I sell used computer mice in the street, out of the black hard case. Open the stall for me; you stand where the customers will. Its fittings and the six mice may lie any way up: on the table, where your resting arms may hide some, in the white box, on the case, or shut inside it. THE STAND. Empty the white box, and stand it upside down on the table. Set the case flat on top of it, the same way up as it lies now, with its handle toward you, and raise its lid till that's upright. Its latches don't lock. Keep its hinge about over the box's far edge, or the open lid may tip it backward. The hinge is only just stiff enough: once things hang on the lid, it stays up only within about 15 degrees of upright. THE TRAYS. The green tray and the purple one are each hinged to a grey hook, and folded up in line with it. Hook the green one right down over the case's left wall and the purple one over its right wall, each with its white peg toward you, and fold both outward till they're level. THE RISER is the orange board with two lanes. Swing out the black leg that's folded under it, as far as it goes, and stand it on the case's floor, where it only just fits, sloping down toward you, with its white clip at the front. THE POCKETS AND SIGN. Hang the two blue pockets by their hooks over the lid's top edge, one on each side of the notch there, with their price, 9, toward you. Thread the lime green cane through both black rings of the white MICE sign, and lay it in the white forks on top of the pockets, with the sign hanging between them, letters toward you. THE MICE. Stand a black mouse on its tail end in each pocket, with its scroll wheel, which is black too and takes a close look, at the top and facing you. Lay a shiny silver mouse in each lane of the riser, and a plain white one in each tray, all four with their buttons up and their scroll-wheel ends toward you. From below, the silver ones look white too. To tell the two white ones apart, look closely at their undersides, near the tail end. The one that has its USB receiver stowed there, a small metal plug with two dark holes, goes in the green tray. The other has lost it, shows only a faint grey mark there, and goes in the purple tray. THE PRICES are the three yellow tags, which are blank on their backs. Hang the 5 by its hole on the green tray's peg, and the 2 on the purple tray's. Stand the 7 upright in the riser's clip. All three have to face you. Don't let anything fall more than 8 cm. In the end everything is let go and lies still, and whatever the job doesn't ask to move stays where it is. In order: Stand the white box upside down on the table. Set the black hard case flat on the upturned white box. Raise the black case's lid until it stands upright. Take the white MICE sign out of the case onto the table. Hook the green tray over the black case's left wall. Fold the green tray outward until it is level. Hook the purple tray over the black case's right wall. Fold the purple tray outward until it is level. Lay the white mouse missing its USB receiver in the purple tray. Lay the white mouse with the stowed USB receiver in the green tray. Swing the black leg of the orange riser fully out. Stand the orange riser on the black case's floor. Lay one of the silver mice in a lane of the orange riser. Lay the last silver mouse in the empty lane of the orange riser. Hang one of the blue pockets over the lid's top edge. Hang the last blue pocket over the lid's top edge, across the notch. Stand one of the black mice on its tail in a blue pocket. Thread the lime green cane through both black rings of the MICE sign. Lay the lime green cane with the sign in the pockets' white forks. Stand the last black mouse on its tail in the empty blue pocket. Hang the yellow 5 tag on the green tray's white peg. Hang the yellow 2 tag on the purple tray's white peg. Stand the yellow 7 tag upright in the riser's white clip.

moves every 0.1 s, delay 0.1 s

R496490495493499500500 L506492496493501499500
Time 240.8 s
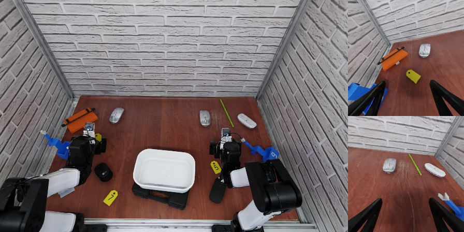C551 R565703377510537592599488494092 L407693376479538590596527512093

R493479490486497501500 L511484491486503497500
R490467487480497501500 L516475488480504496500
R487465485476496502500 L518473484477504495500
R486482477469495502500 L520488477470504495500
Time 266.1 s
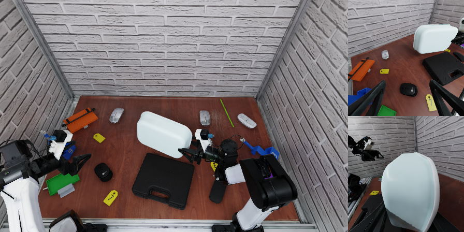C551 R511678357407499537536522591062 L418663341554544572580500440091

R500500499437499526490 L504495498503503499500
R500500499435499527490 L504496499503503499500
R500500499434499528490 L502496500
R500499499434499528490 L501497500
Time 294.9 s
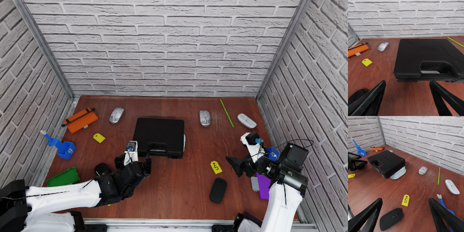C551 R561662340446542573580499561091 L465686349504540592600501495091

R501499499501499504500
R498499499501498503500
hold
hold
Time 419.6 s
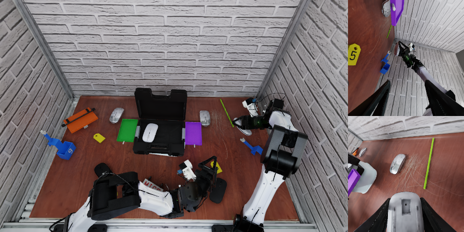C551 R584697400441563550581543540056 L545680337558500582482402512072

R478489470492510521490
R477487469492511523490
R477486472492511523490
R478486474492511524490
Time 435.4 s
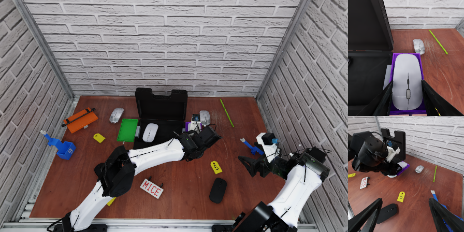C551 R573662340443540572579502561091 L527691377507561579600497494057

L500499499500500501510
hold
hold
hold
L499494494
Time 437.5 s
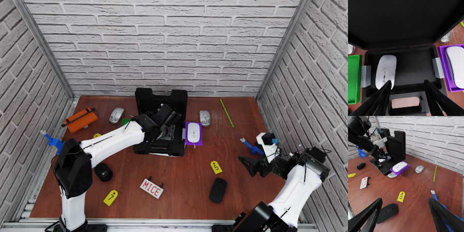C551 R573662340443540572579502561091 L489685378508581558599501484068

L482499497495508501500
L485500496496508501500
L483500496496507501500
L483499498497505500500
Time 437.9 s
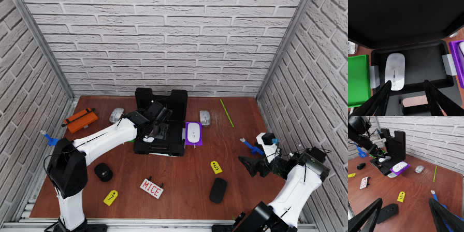C551 R573662340443540572579502561091 L482686379509584553598502480068

L486498498498505500500
L489498496498505500500
L491497496498505500500
L491497497498504500500
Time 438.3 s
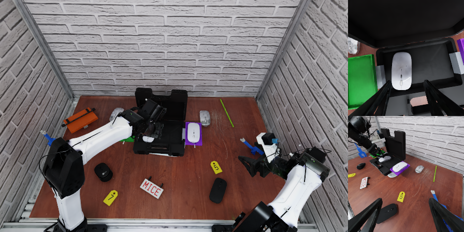C551 R573662340443540572579502561091 L478687379510586550598502478068

L490497497498504500500
L491497497499504500500
L494496496500503500500
L497496495500503500500
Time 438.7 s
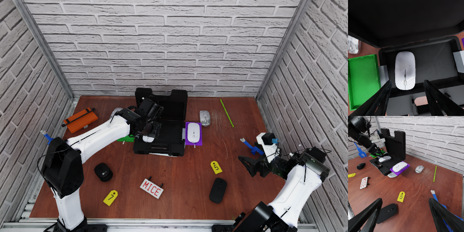C551 R573662340443540572579502561091 L475688380510587549597502477068

L498496495
L499496496
L499496496
L499496497
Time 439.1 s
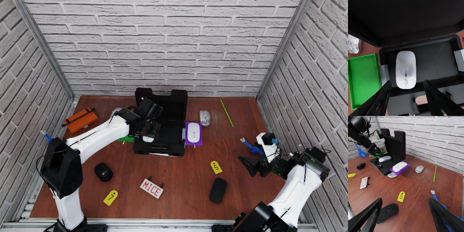C551 R573662340443540572579502561091 L475687379510587548597502476068

L499497498
hold
hold
hold
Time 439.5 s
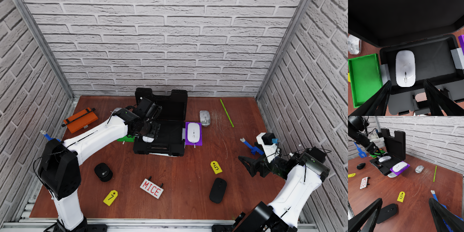C551 R573662340443540572579502561091 L475686379512587549597502474068

hold
L500511505
L500518510500498500500
L500518510
L503520513
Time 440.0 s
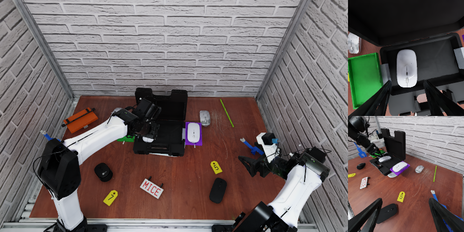C551 R573662340443540572579502561091 L474688379511587548597502475068

L505523514
L505526514
L505523511
L505520510
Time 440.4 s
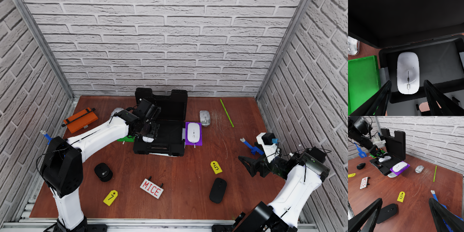C551 R573662340443540572579502561091 L474691381511587549597501476068

L506518510
L505519510
L504521510
L504521509
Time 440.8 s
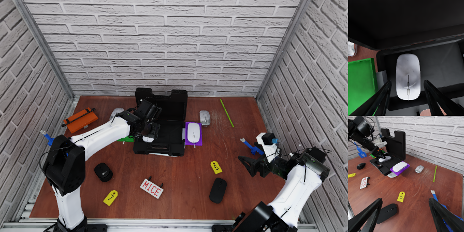C551 R573662340443540572579502561091 L474693383511586549597501476068

L504519508
L504516506
L504514505
L503513505
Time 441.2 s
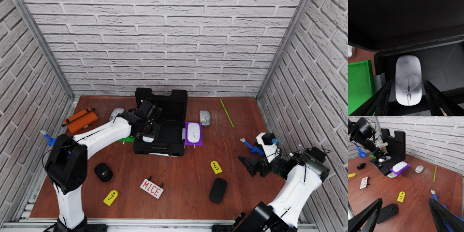C551 R573662340443540572579502561091 L474695384511586549597501476068

L503513505
L503514504
L503512503
L502506502
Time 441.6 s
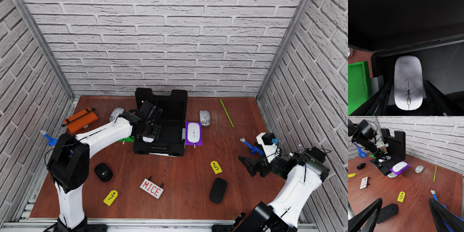C551 R573662340443540572579502561091 L475698385511587549597502476068

L501500502
hold
hold
hold
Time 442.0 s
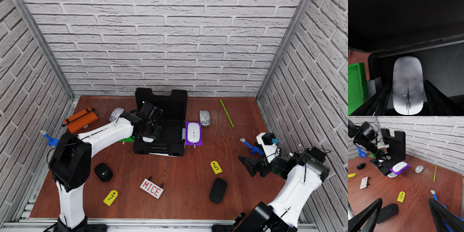C551 R573662340443540572579502561091 L475699385511587549597502476068

L500499500500499500481
L500499500500499500481
L500499500500499500489
L500499500500499500494
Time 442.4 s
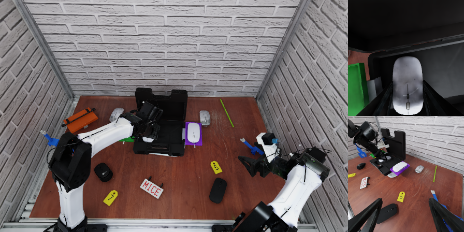C551 R573662340443540572579502561091 L475699385511587549597502476056

L500499500500499500494
L500499500500499500494
L500492500500500500504
L500485500
L500470500
L500457500
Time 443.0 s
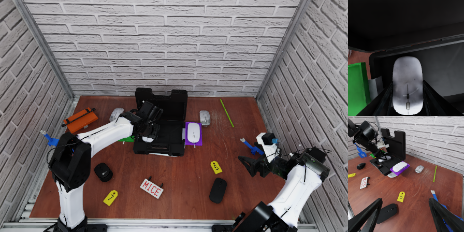C551 R573662340443540572579502561091 L475697385510587548597502476056

L500464499
L498477497
L496491493
L497493494
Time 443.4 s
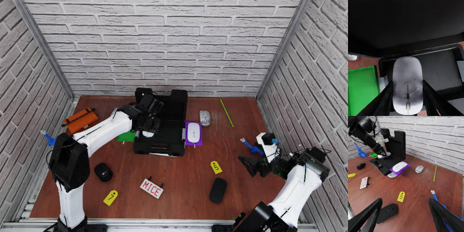C551 R573662340443540572579502561091 L476689386511587549597502476056

L499491497
L499491498
L500490499
L500490499
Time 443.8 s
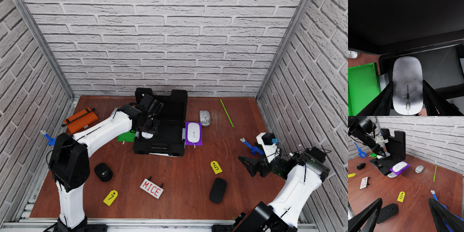C551 R573662340443540572579502561091 L475690385510588547597502476056

L500490500
L500491500
L501494500
L501498500
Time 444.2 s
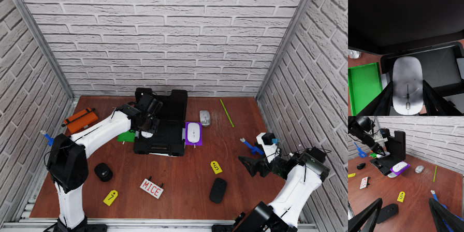C551 R573662340443540572579502561091 L475688385510587548597502476056

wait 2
L486496497500497499500
L473492494500495499500
L467490492500494499500
L460493494499493499500
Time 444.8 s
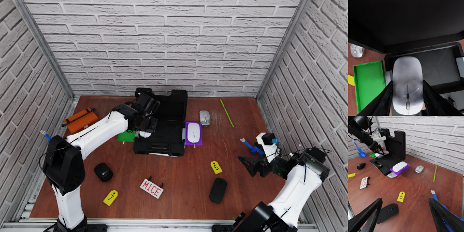C551 R573662340443540572579502561091 L471685384510586550598501478056

L461500495498493499500
L463507495497494499500
L475509495496497500500
L482510499497498500500
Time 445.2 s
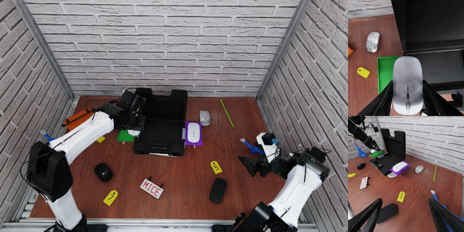C551 R573662340443540572579502561091 L459681384507586551599500487056

L486511501498499499500
L485513501498499499500
L485512502499499500500
L489508504500499500500
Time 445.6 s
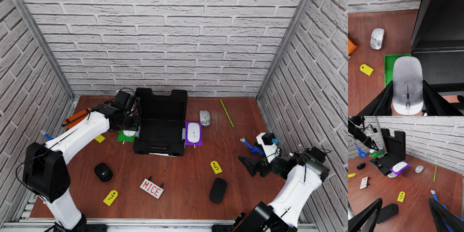C551 R573662340443540572579502561091 L453683384506587550600499491056

L492506504
L492506504
L491507503500500499500
L491508503
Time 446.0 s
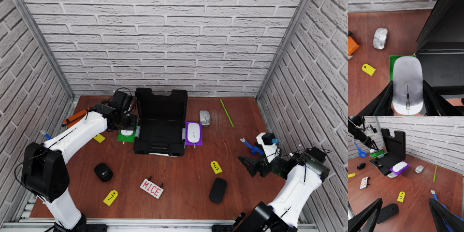C551 R573662340443540572579502561091 L451684385505586550600498493056

L493507502
L496506501
L499505501
L500505500
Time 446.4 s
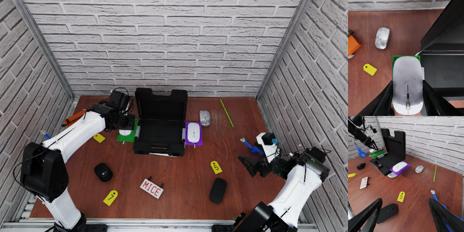C551 R573662340443540572579502561091 L449684385505586550600498494056

L500506500
L500506500
L499505500
L499502501
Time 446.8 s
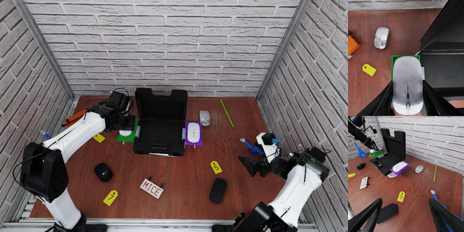C551 R573662340443540572579502561091 L449685385505587550600498493056

hold
hold
hold
hold
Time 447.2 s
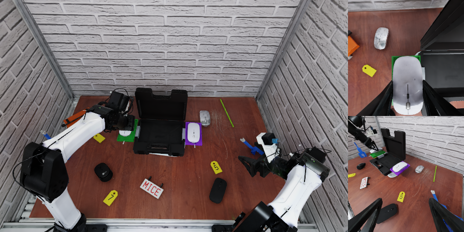C551 R573662340443540572579502561091 L448685386506586550600498492056

hold
L500506499
L500510498500499501500
L499513498
L500509499
L501506501
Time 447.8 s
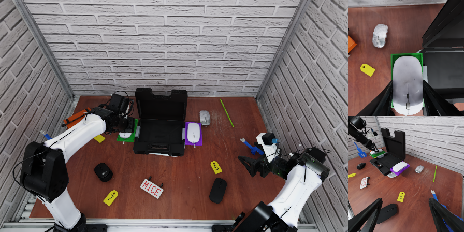C551 R573662340443540572579502561091 L448689384506587549600498492056

L501505502
L501507502
L500508502
L501506502
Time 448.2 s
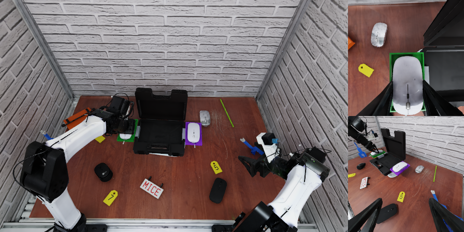C551 R573662340443540572579502561091 L448691385506587549600498492056

L501503502
L500503501
L500503500
L500503500
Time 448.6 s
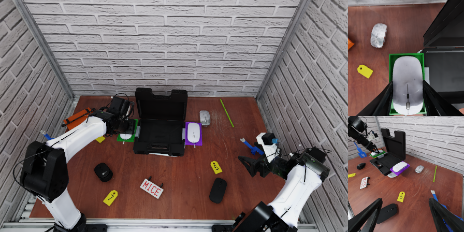C551 R573662340443540572579502561091 L448691385506586550600497492056

L500503500
L499503500
L499503500
L499503500
L500503500
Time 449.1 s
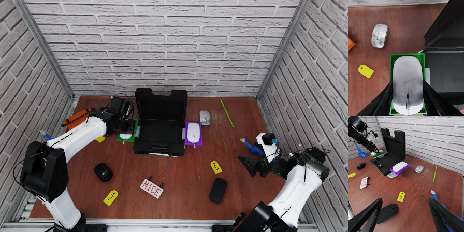C551 R573662340443540572579502561091 L448691385505586551600498493056

L500503500
L500503499
L500503500
L500503500
L500502500
L500502500
L501502500499500500514
L501502500499500500513
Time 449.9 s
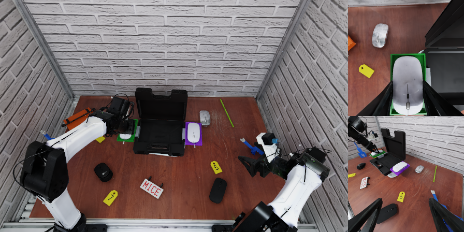C551 R573662340443540572579502561091 L448691385505586551600499493057

L500502500499500500509
hold
hold
hold
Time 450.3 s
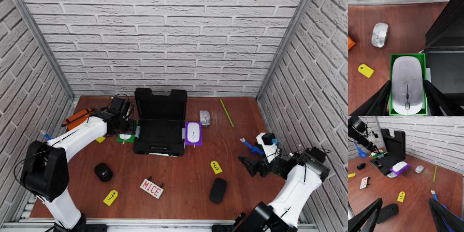C551 R573662340443540572579502561091 L448692385504586550600499494068

L500492495
L500484491
L491470490500498500500
L483455491502495500500
L473457504504491500500
L465467514505488500500
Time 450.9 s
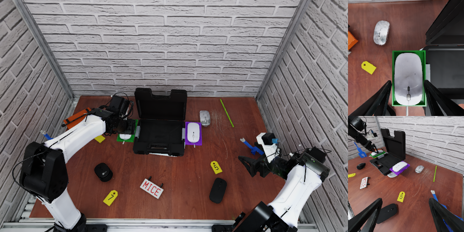C551 R573662340443540572579502561091 L446688384503587549600499495068

L457484521504486501500
L469494513502490502500
L472502516501490502500
L472505520501490502500
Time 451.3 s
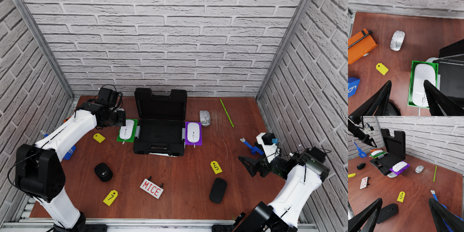C551 R573662340443540572579502561091 L435683389497585552600499508068

L466506527503488501500
L472501522504490501500
L472500523505490501460
L473500526506489501460
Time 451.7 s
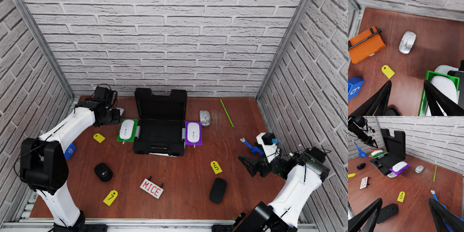C551 R573662340443540572579502561091 L426687394490586550598501518059

L467502532506487501473
L472501525505489501494
L471502524505490501500
L471502525505490501500
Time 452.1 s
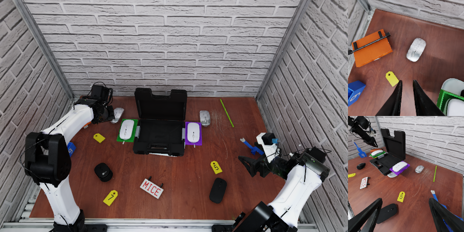C551 R573662340443540572579502561091 L418691401484585550596502528024

L466504531506488501500
L472502524505490501500
L472503522505489502500
L471503524505489502500
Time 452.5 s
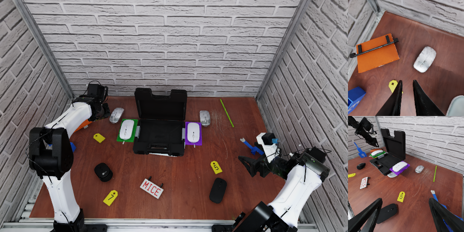C551 R573662340443540572579502561091 L410695407478584550593502538024

L465504531506487502500
L470503523505490501500
L469505520504489501500
L470505522504489502500
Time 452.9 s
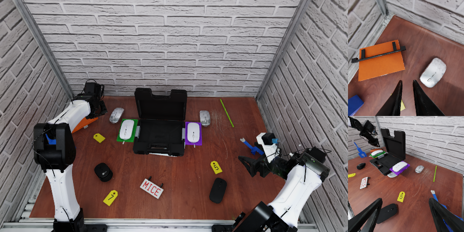C551 R573662340443540572579502561091 L401698414472582550588501547024

L468505527505488502500
L472505520503490502500
L474505514502491502500
L477502513502492501500
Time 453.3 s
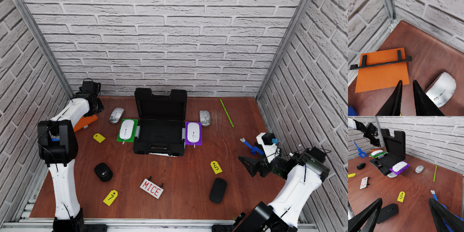C551 R573662340443540572579502561091 L394702421467581549583501555024

L479501512502492501500
L480503509501493501500
L483505505500494501500
L485504504500495501500
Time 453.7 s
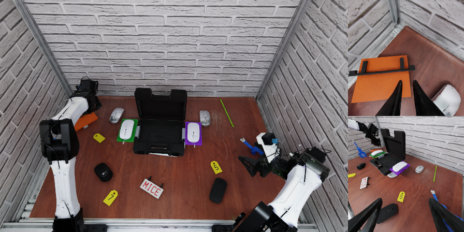C551 R573662340443540572579502561091 L389703426464579549580499560024

L487503503499495502500
L487502504500495502500
L486502503500495502500
L486502502499495501500
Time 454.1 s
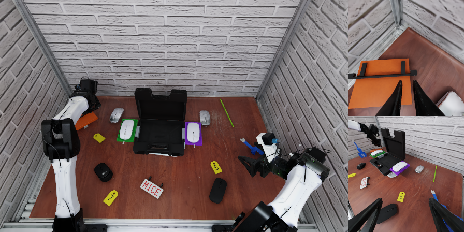C551 R573662340443540572579502561091 L387704428462579549578499563024

L488501501499496501500
L490500500499497501500
L493500497
L494500497
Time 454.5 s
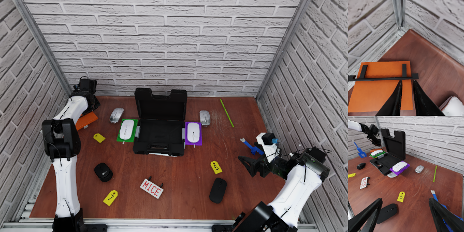C551 R573662340443540572579502561091 L385704429461579548576499564024

L494500498
L494500498
L494500498
L495500499
L497500499
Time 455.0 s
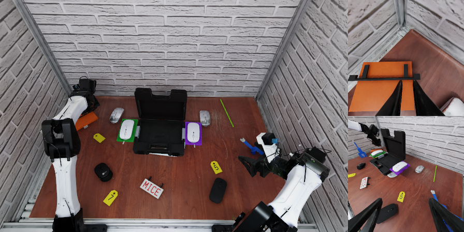C551 R573662340443540572579502561091 L384704428460579547576500565024

hold
hold
hold
L498508505
L495514509
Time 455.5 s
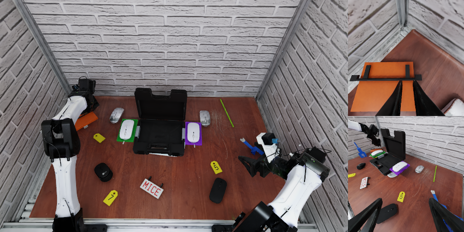C551 R573662340443540572579502561091 L383704428459579546575500566024

L493517510
L492516509
L493510509
L495504511503501500500
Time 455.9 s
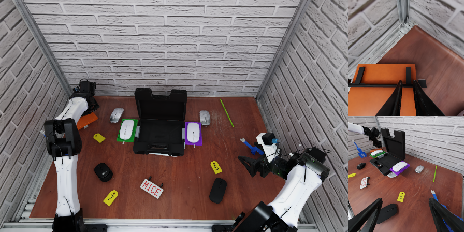C551 R573662340443540572579502561091 L381711430459580544574502567024

L496502511503502500500
L498502509503502500500
L498504509502502500500
L498504509
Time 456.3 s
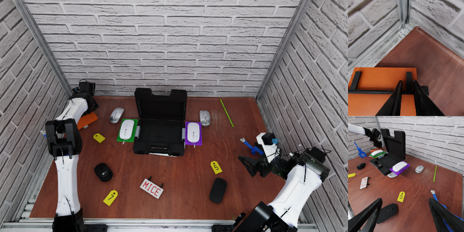C551 R573662340443540572579502561091 L379712431458579545574501567024

L497505509
L498504506
L499501505
L501499505502503500500
